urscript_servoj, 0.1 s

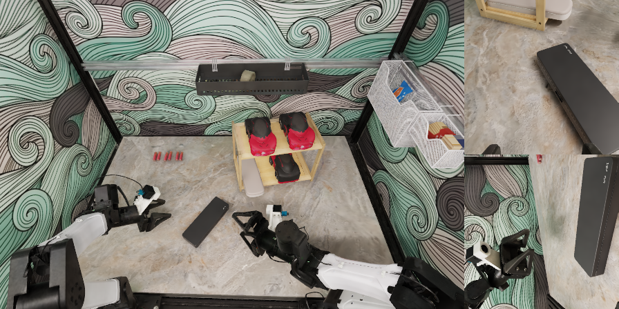R joints 50 65 13 37 -5 89, 204 -32 150, 55 80 -26, -15 -21 -97, 94. L joints 14 75 32 -19 57 57, 276 227 117, 45 -76 -47, -86 -52 1, 57. Camera -128 -43 859, 66 5 -75, 3 -100 -4
servoj([0.8805, 1.1390, 0.2294, 0.6476, -0.0847, 1.5511]) # right
rq_move(2) # right
servoj([0.2436, 1.3078, 0.5535, -0.3257, 1.0009, 0.9936]) # left
rq_move(102) # left

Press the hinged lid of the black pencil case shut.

halt
